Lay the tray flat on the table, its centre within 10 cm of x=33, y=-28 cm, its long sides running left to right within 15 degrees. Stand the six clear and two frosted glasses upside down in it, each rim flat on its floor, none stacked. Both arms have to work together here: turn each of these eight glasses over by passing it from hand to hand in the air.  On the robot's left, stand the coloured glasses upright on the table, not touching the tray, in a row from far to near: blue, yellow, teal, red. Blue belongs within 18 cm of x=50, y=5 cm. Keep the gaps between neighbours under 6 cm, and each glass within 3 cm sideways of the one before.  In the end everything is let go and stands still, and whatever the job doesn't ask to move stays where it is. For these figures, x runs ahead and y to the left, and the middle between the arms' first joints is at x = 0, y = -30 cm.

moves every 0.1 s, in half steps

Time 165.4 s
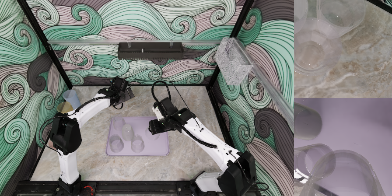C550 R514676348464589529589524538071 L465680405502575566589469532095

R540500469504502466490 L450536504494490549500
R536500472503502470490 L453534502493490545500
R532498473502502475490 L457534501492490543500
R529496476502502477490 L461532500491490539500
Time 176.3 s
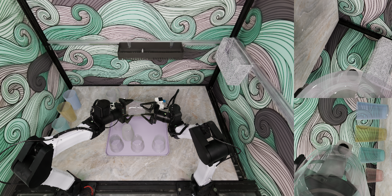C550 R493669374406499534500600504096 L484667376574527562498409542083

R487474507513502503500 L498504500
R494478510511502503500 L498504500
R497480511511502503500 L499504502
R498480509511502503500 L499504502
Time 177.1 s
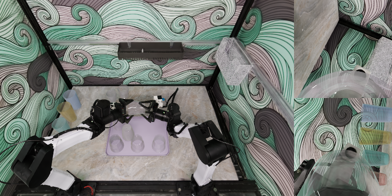C550 R492666375406496534499600508096 L484667376574527562498409542083

hold
hold
hold
hold
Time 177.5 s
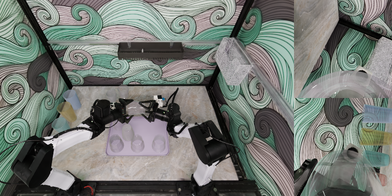C550 R492666375406495534499600510096 L484667376574527562498409542083

R500502500500500500460
R500502500498500500460
R500502500498500500477
R500500498498500500484
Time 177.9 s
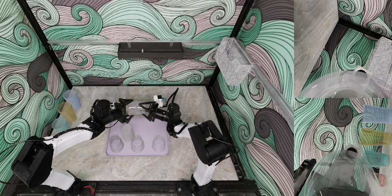C550 R492666375406496534499600510071 L484667376574527562498409542083

R500500498498500500484
R500500498500500500484
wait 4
L500502500500500502515
L498504500500498502515
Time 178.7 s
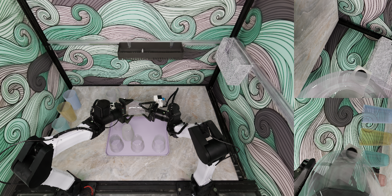C550 R492666375406496534499600510071 L484667376574527562498409542090

L498502500500498502512
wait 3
R506502499 L492502500
R514502499 L484504500
R525504500500498494490 L463504501501502504500
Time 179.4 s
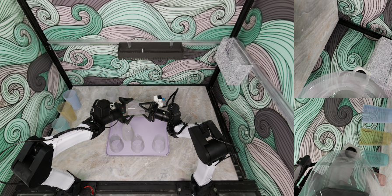C550 R492667375406496534499600509071 L483667376573527562499409541096

R533504500501498489490 L444506500501504506500
R537506499503496481490 L429508505503506514500
R538504495508492473490 L433506505509512518500
R531506492510488465490 L447506511513520528500
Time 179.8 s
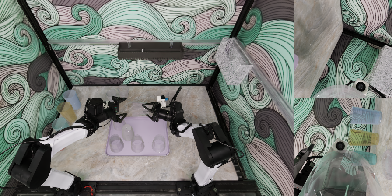C550 R498670376406505535508599509071 L472670379570532564505409540096

R525508494512486458490 L459508517517524535500
R521508495512486456490 L467506525520528540500
R522514490511486454490 L470516528520530545500
R523522486509484452490 L468528527518528547500
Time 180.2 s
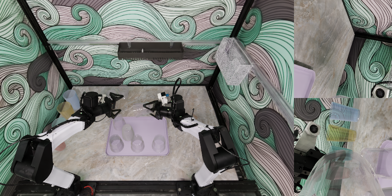C550 R500672377408523531528595516071 L465670385569539561526408529096

R528524487507486453490 L465532525516528548500
R530522488507488453490 L463530526516528548500
R532520490507488453490 L464528528518528547500
R532520490506490451490 L462528528518528547500
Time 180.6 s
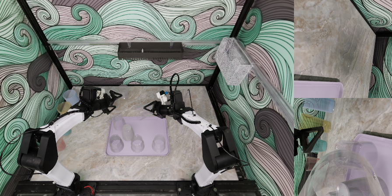C550 R503675377414542528548585522071 L459673392565549558549415516096

R534522489506490451490 L461530526516528546500
R534530489504490451490 L460530529516526546500
R534536489502490450490 L458528531516526548500
R533538492502490450490 L456530532518524547500
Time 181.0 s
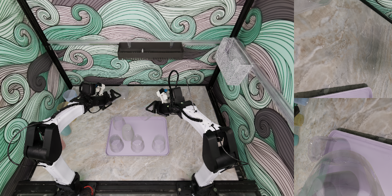C550 R508677378425559529566570528071 L454677398560557556568427501096

R531536490502490450490 L453528533519522549500
R528534487502488450490 L451530533519520549500
R530532488500490451490 L449528536517520549500
R531530490500490451490 L450528537517520549500
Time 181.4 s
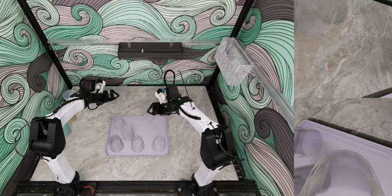C550 R511681378440574529579551534071 L448680404552564556582445487096

R533530492500492451490 L448528538517520549500
R533530492502492450490 L447530536517520549500
R535528491502492450490 L447528536517520549500
R533526492501492454490 L447526536516518548500
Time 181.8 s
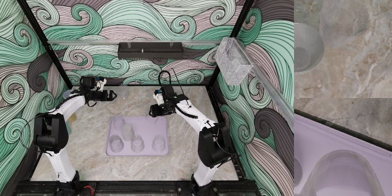C550 R514685378457585530587530539071 L442683411542569558591467473096

R532522494500492459490 L453522533515516542500
R530518495499494463490 L457518527513514536500
R525514494498496469490 L463514524510512531500
R521510493498496476490 L468510520508510525500
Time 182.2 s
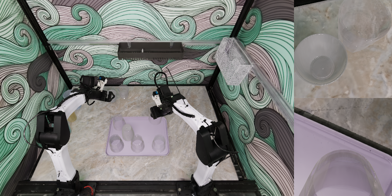C550 R517688379472591532590514542071 L437686415535572560592485464096

R516508492497498480490 L472508519507508521500
R515506494496498483490 L475510515504506517500
R511506493496498484490 L477508514503504514500
R511506493497498486490 L477508514503502514500
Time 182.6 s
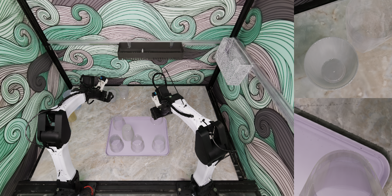C550 R519689379478592533590506543071 L435687417532572561592493460096

R512506491495498487490 L477506516505502513500
R510504491493498489490 L481504513504502509500
R508504492494500491490 L483502513503500505500
R506502490493500496490 L486498512
